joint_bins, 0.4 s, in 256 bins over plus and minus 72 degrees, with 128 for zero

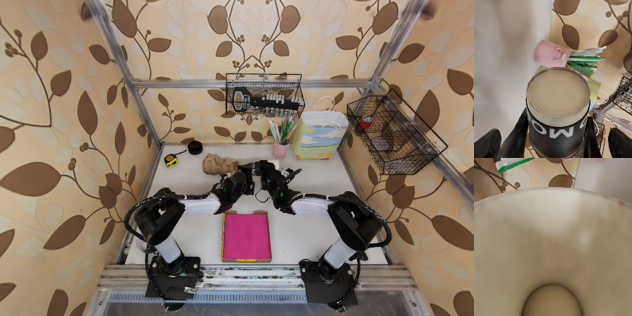R joints 41 94 45 31 25 94, 391 -59 162, 92 25 -29, -26 -15 -95, 78. L joints -48 93 47 26 -17 -114, 354 -4 170, 82 -45 -34, 43 12 89, 90. Camera -174 37 899, 65 3 -76, 4 -100 -1

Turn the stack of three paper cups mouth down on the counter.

128 128 128 128 128 128 211 130 136 134 130 130 128 255
